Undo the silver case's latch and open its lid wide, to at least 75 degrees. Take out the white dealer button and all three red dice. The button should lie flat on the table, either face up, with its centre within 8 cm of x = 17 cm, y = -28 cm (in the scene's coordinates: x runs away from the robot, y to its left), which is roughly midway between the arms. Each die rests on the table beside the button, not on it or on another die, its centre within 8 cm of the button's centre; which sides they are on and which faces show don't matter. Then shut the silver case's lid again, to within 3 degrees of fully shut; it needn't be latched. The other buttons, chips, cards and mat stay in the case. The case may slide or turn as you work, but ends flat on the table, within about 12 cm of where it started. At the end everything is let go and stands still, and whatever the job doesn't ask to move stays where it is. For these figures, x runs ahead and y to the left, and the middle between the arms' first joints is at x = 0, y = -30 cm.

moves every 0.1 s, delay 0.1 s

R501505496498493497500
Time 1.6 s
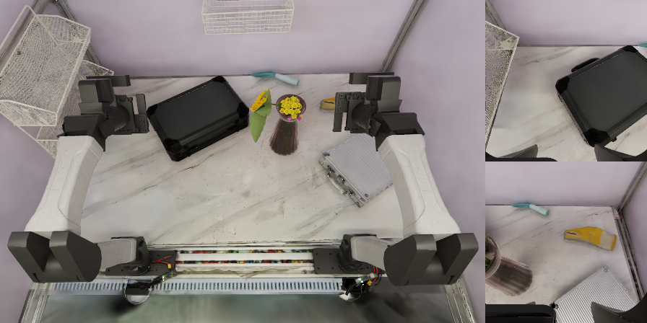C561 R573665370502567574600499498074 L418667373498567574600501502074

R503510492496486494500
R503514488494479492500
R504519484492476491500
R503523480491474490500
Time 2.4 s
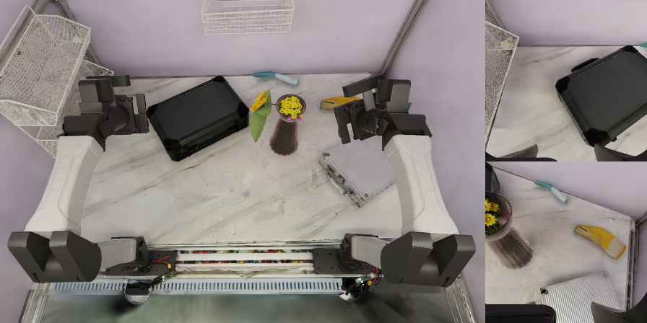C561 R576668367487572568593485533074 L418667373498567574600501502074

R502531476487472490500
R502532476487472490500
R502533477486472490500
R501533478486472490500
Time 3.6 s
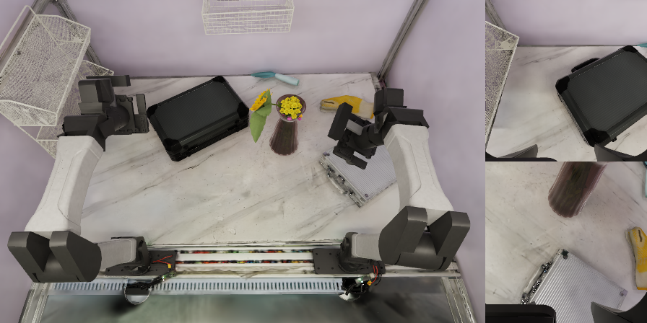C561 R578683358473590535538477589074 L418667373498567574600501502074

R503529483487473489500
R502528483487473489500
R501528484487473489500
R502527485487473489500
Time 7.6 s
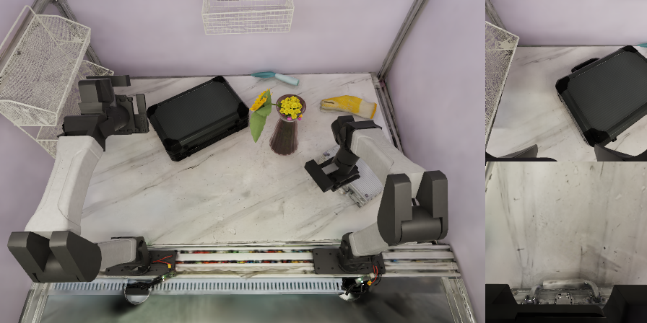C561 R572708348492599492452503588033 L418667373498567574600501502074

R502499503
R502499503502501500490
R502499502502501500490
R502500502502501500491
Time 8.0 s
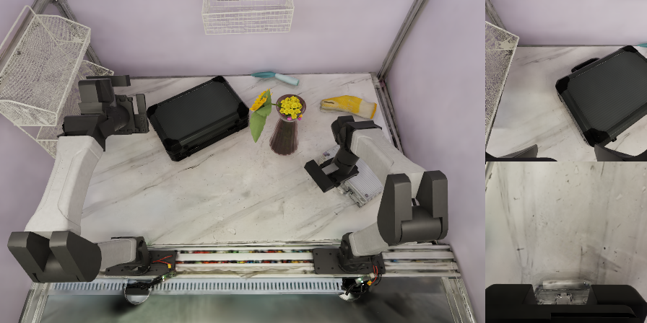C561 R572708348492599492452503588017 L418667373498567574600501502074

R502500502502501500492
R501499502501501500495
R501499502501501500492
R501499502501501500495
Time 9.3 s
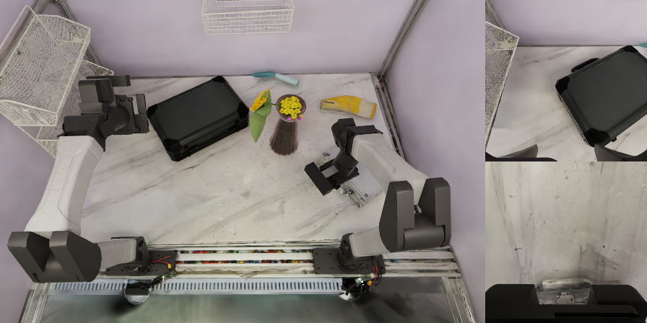C561 R573708348493600497452499588016 L418667373498567574600501502074

R505504502510501480500
R504504501511502479500
R504504501512502479500
R504504501512502479500
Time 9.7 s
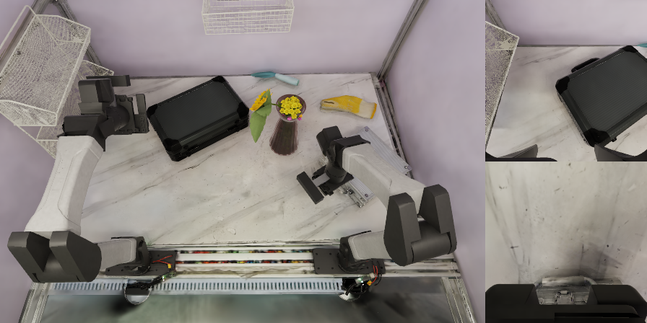C561 R572708347509599507451498587016 L418667373498567574600501502074

R503504500511502480500
R502504500511502481500
R501505499508502484500
R501505498507501486500
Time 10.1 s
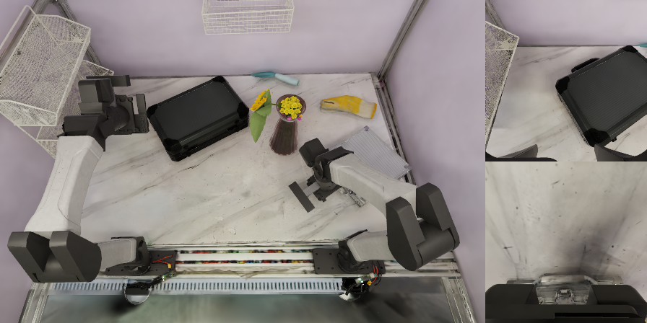C561 R571709347529593520449497586016 L418667373498567574600501502074

R501504499504501490500
R501504498502500493500
R500502499500500495540
R500500499500500496540
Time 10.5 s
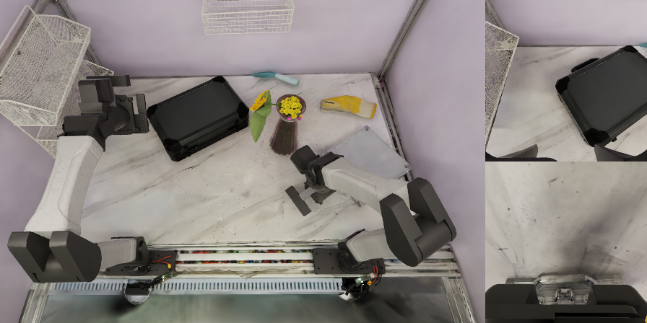C561 R571709347537589525449497586016 L418667373498567574600501502074

R498497498497500500540
R497494496495500503527
R496491496492500508511
R495487497490499512506
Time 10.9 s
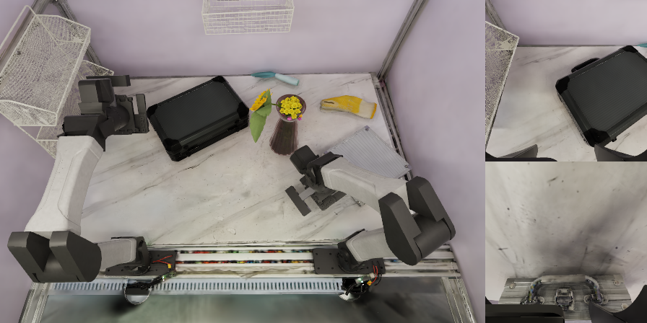C561 R571709347537590524450498586071 L418667373498567574600501502074

R495485498488498515500
R495486497487497517500
R495491494486496515500
R495494493487495513500
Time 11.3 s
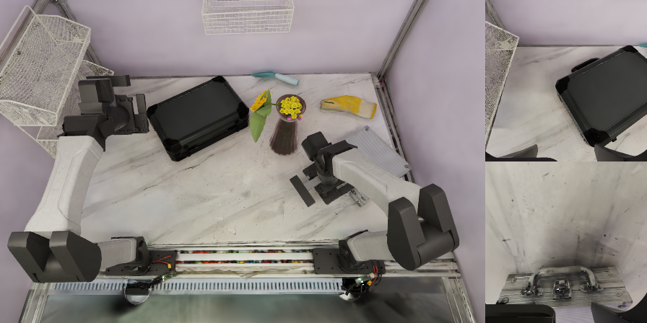C561 R572705349525595518453496588074 L418667373498567574600501502074

R493496492490494508500
R492497493493495505500
R493498494495496503500
R494497496496497502500
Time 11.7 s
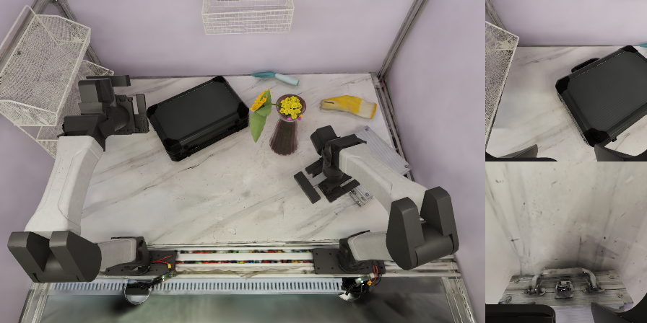C561 R572704348517598512452498588074 L418667373498567574600501502074

R495496497497497501500
R496496497497498501500
R497497498
R498498498
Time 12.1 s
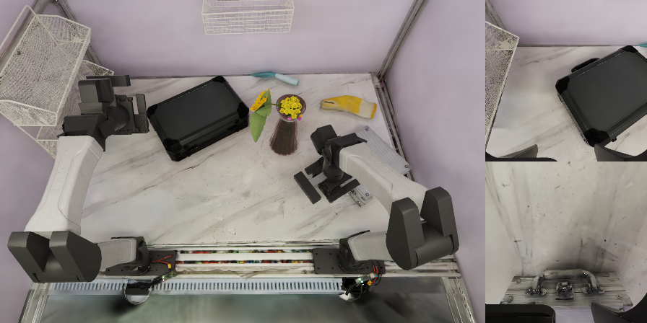C561 R571704347516598510451499587074 L418667373498567574600501502074

hold
hold
hold
hold
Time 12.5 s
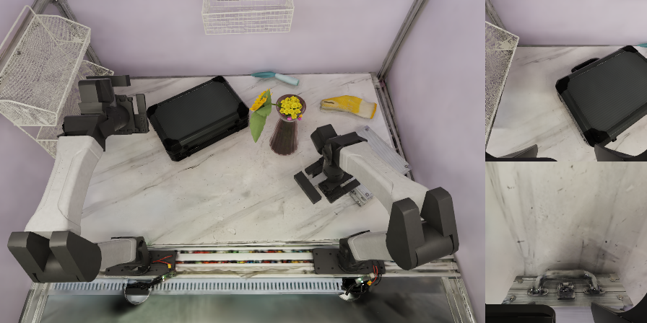C561 R571703346515599508450500587074 L418667373498567574600501502074

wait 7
R499502502501499500495
R499503503501498500495
R498504502501499500490
R498506500500499500490
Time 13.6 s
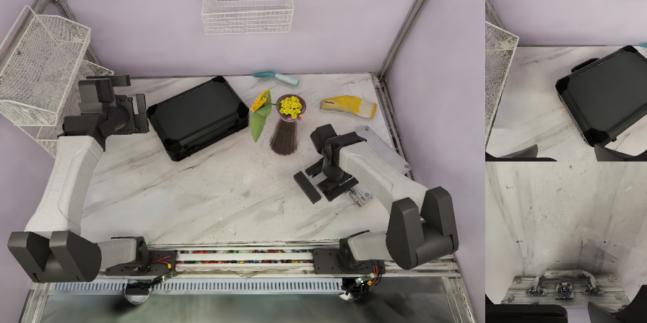C561 R571703347515599509450500586066 L418667373498567574600501502074

R499507499500499500495
R500508497500500500490
R501509496499500499490
R501511495499500499490
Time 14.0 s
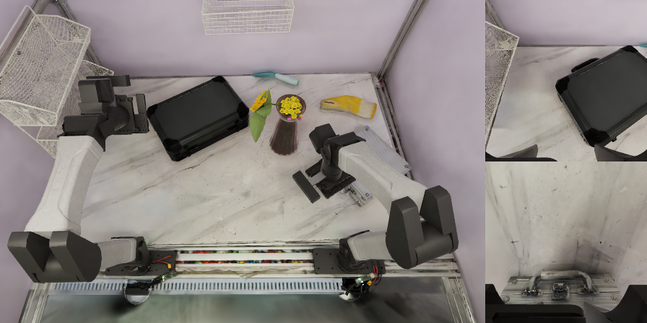C561 R570703348514598511449498586044 L418667373498567574600501502074

R502512495498500499490
R503512495498501499490
R503513495498501499490
R503515494499501499490
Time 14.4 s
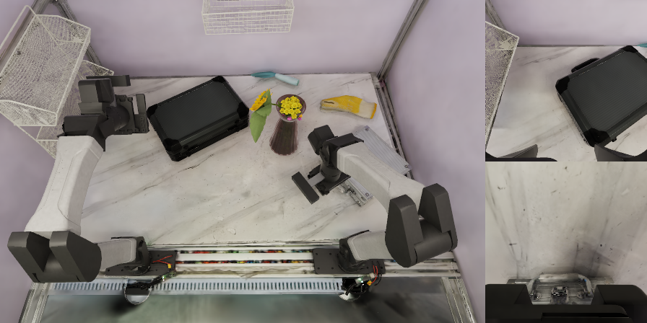C561 R569705348514598510448499586029 L418667373498567574600501502074

R502518494499501499490
R502520494499501499493
R501520495499501499495
R502520496500501500490
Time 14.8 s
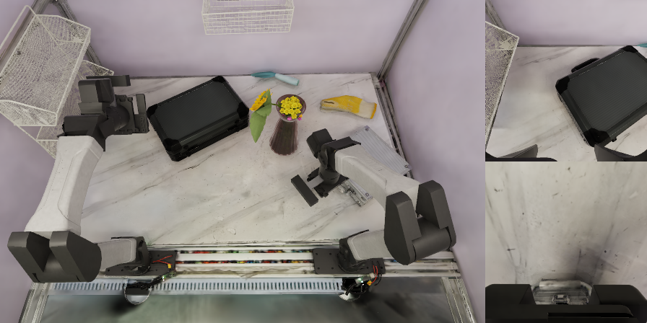C561 R569708348514598510448499585020 L418667373498567574600501502074

R502519498
R504519496499502499495
R505515495499502499495
R504511497
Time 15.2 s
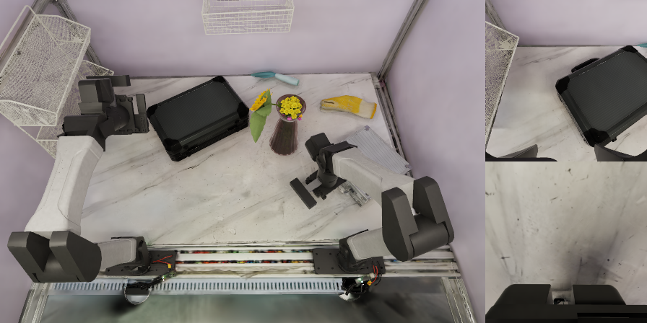C561 R569713347514599509447499585000 L418667373498567574600501502074

R504506496
R504504495
R504499494501502496500
R503495493502502494500
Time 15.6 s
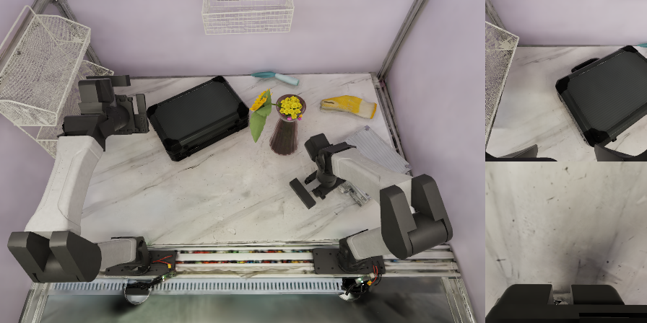C561 R568714348514599510447498585000 L418667373498567574600501502074

R506491488506502488527
R511487484509503484527
R520488476512504481516
R529491470513506479500
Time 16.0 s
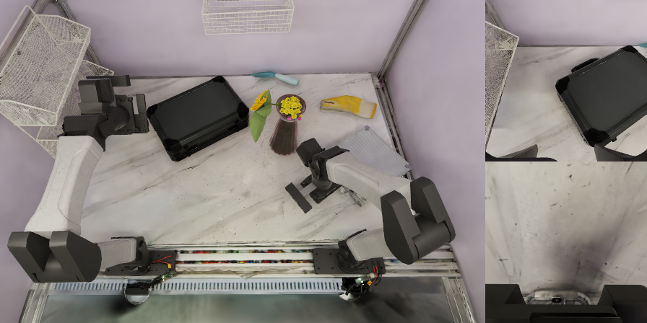C561 R566712346522596517444498583029 L418667373498567574600501502074

R527495476510506484500
R529498482509506486500
R528500489509506488500
R526502489509504489500
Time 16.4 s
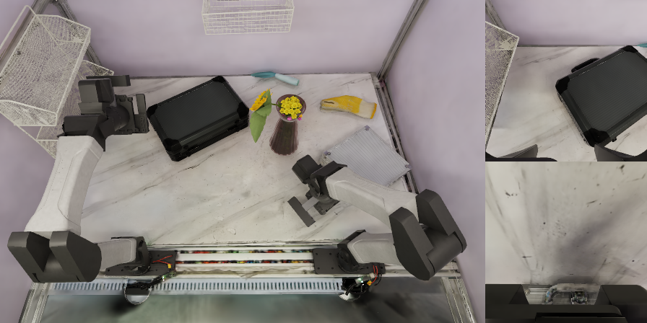C561 R572711340537590524446500584027 L418667373498567574600501502074

R520505494507503492500
R514505500506502495500
R510505503505502498500
R509507503504502498500
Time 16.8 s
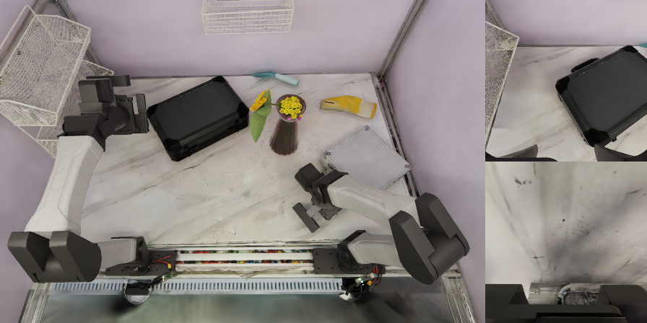C561 R576713338543586527446500584027 L418667373498567574600501502074

R511509501502502498500
R511509499
R510507499
R510507499
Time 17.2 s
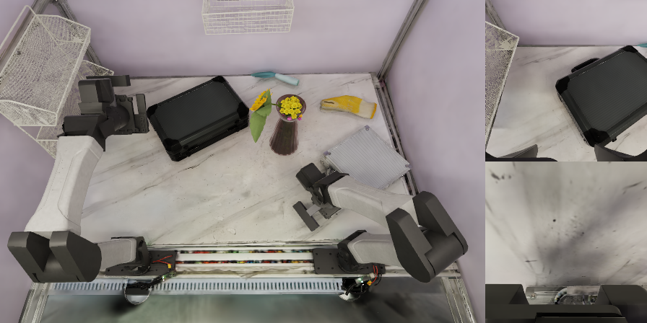C561 R577714339543586529447498585027 L418667373498567574600501502074

R509506499
R509506498
R508504497
R508503497
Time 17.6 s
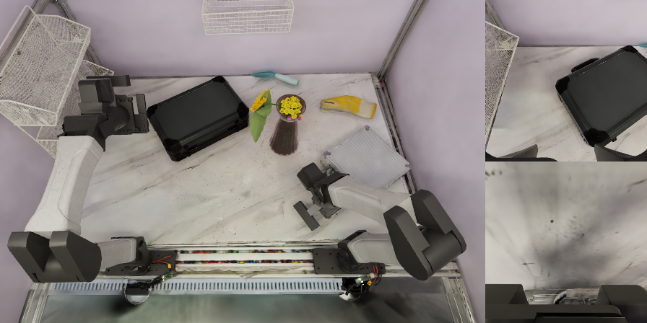C561 R578715340543586529447498585027 L418667373498567574600501502074

R508503496500501498495
R508503496500501498495
R507502497500500498490
R503499500501500499491
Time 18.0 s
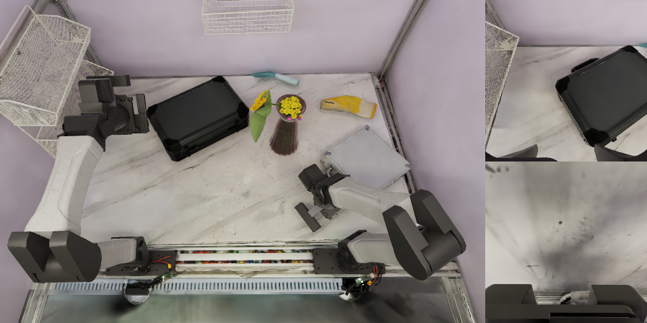C561 R579716339544585528448499585018 L418667373498567574600501502074

R501499501501500500495
R500499501501500500493
R500499501501500500495
R500499501501500500495
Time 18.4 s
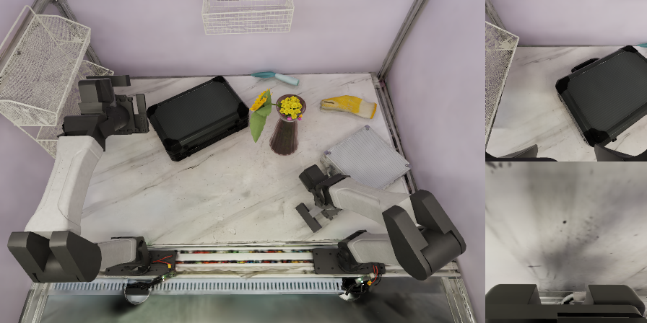C561 R580717339545585528448499585013 L418667373498567574600501502074

R500499501501500500505
hold
hold
hold
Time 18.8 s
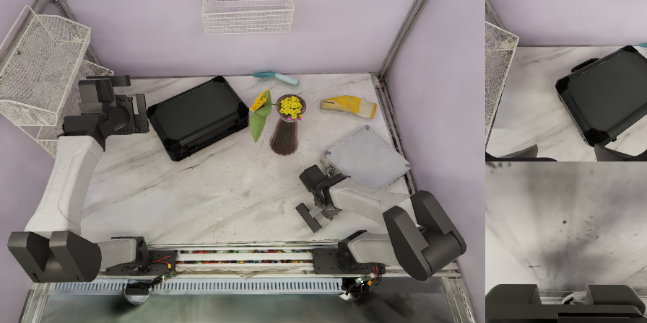C561 R580716339544585528448499585013 L418667373498567574600501502074

R498501497497499503500
R495504493493499506500
R493505491490500511500
R490506489487500515500
R488505488484502520500
R485504487482502523500
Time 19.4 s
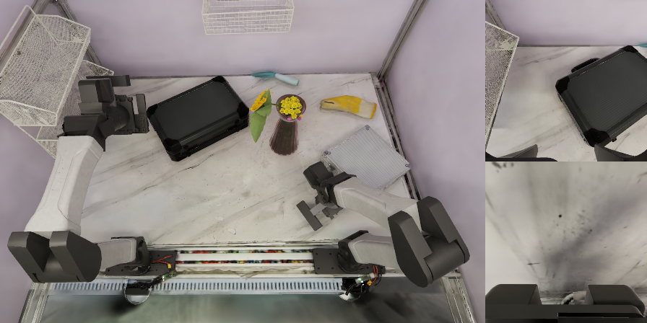C561 R579716339537589525450497586013 L418667373498567574600501502074

R484503486480502525500
R483501485480502526500
R484500484479502527500
R484500483479502527500
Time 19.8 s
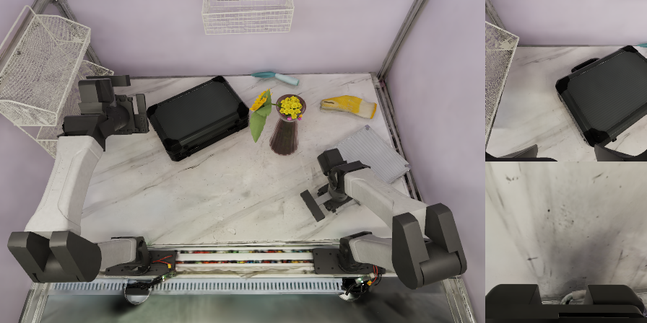C561 R578716339520597515456496589013 L418667373498567574600501502074

R484500483478503527500
R484500483478504526500
R485498484479506525505
R486497485480508524500
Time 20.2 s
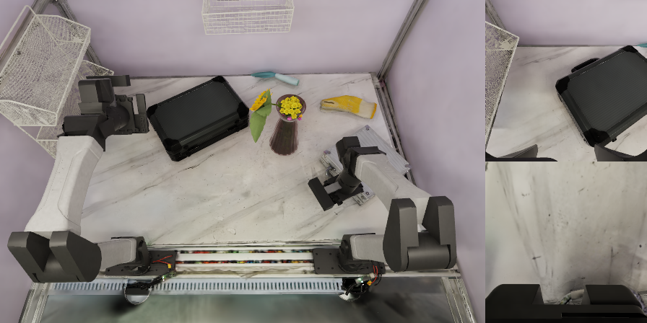C561 R578715338495600498462500592011 L418667373498567574600501502074

R488496488481510522500
R489495491482511519500
R490496494485510516500
R491498492486510514500
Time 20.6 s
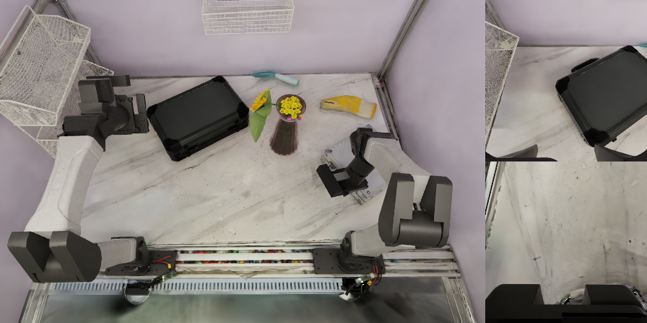C561 R578714340479597488469505595011 L418667373498567574600501502074

R490500486487508511500
R489501482487506509500
R488500479488506508514
R488500479488506508509
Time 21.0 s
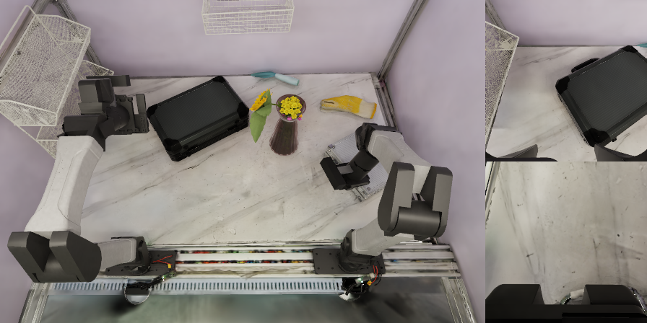C561 R579713342474596487471505596012 L418667373498567574600501502074

R489500480488505507506
R490500486491504506494
R492500487492503504500
R495499491495502502500
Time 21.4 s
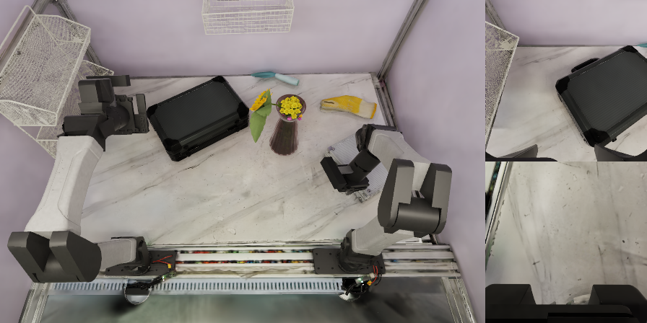C561 R578714339469594482473509596019 L418667373498567574600501502074

R497498494496502501500
R498499497
R500497504
R501493509504499499500
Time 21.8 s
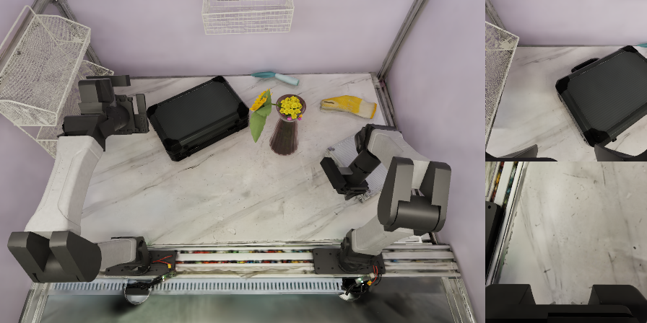C561 R576713335466591475476517596020 L418667373498567574600501502074

R500486508508504499500
R498480506511510498500
R497482504515516497500
R496487503516519497500
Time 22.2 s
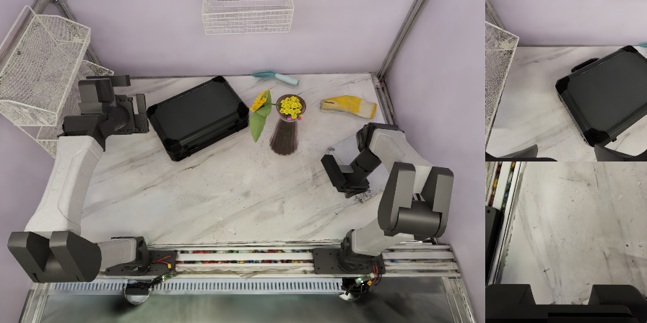C561 R576709336466592482482513597020 L418667373498567574600501502074

R497497501515522498500
R498501505516523498500
R498501508517524497500
R498500511519524496500
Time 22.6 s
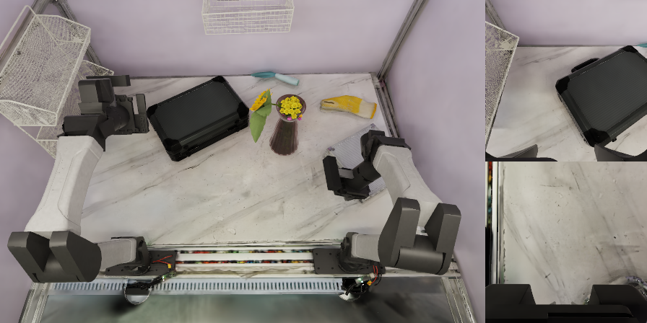C561 R575707333466594497500504600020 L418667373498567574600501502074

R498499512519524496512
R499500511518524496512
R502500512518525496508
R503501512518525496500
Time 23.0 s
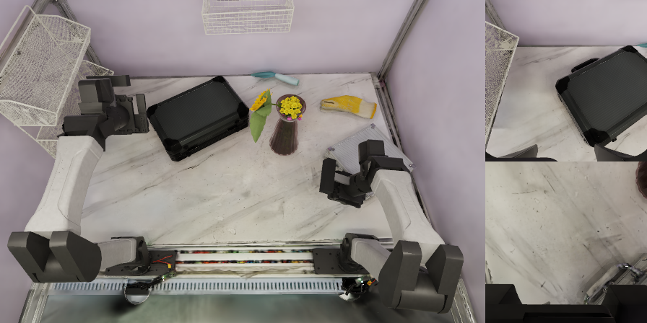C561 R573707332471594520525487596033 L418667373498567574600501502074

R504501512518526495500
R504501511518526495500
R505502512519527496500
R506502512519528496500
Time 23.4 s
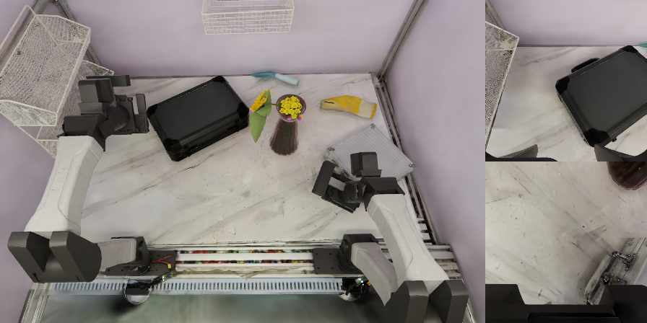C561 R572708331481591538544474586031 L418667373498567574600501502074

R507502512519529496500
R507502512519529496500
R507501512520530497500
R508501512521531497500
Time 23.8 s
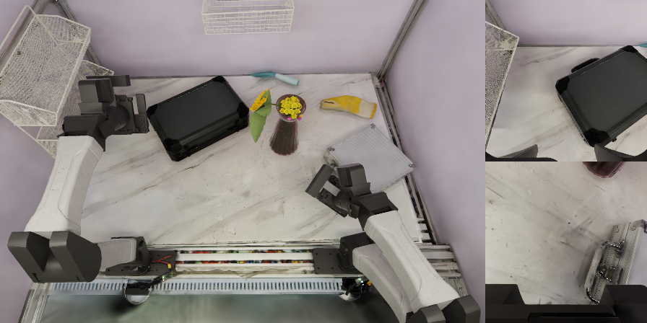C561 R572711330494585552560462570031 L418667373498567574600501502074

R508498512517524498500
R508496512514518499500
R507494512511512500500
R505495510509507500500
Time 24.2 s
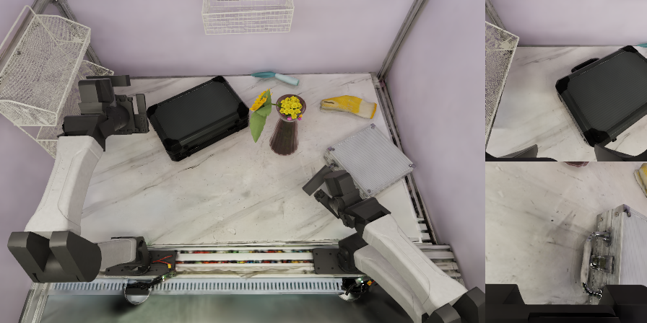C561 R573711331507580560570453554031 L418667373498567574600501502074

R503497508507504499500
R503498508506502499500
R501498506505501499500
R500497505503500500500
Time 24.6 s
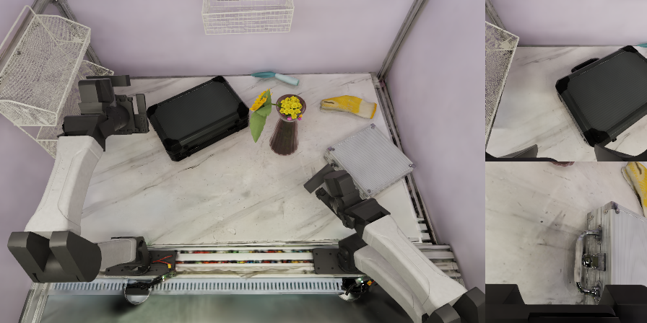C561 R574711332510577562572451549031 L418667373498567574600501502074

R500497503
R499499502
hold
hold
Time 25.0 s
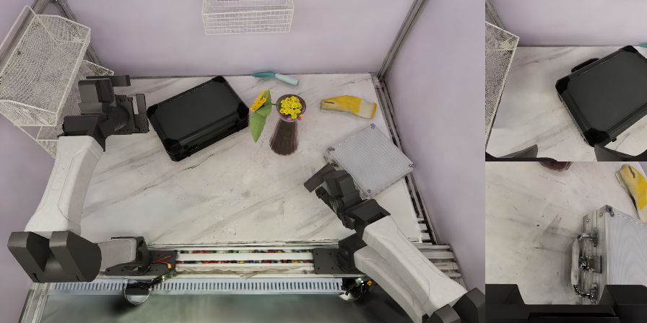C561 R574710333511575565573450546031 L418667373498567574600501502074

hold
hold
R502501505500501500495
R504502509500502500495
R505502512500503500500
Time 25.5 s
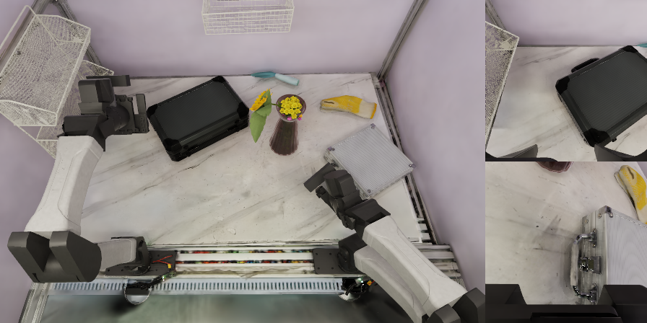C561 R574710334511575565573449546026 L418667373498567574600501502074

R502502510
R500500510
R499499511501500501500
R500499512
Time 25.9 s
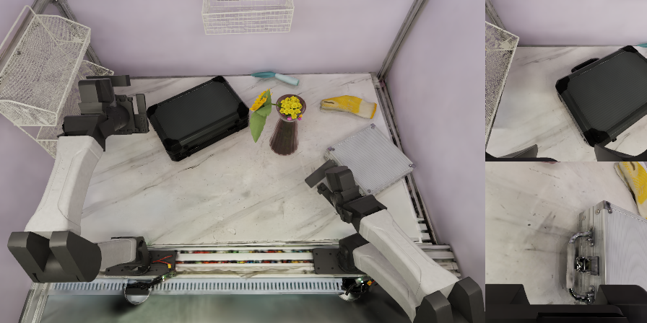C561 R576712336514576563574449544026 L418667373498567574600501502074

R500499512501501501500
R501499513
R500497511
R498494509503500502500
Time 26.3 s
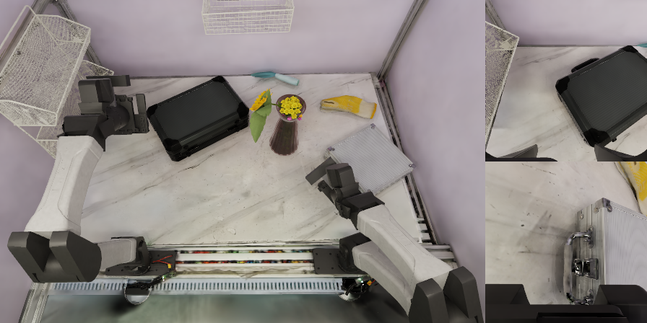C561 R577713338516577562575449543026 L418667373498567574600501502074

R496494507503499502500
R496495505
R497495505
R497496505
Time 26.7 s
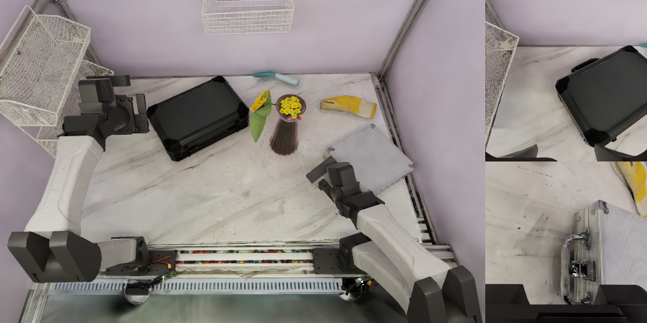C561 R577713338516576563575449542026 L418667373498567574600501502074

R497496504
R498496504
R499496503
R499498502
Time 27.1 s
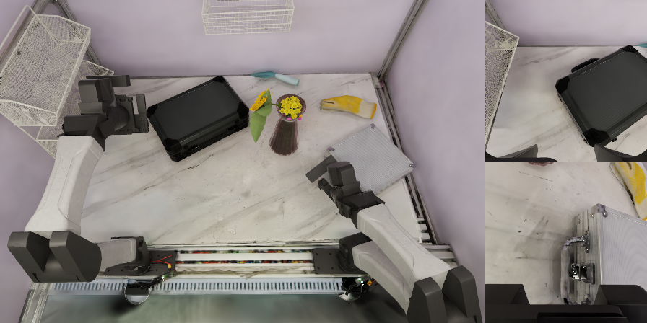C561 R577712339515576564575450542026 L418667373498567574600501502074

hold
hold
hold
R500503504
R500505509501501500500
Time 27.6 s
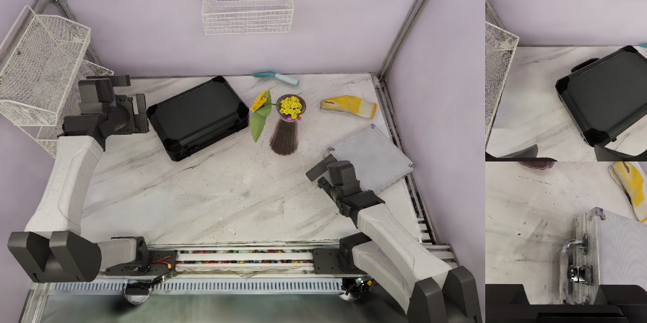C561 R576712340514575564575450542026 L418667373498567574600501502074

R500504509
R501505509
R501506508
R502508506
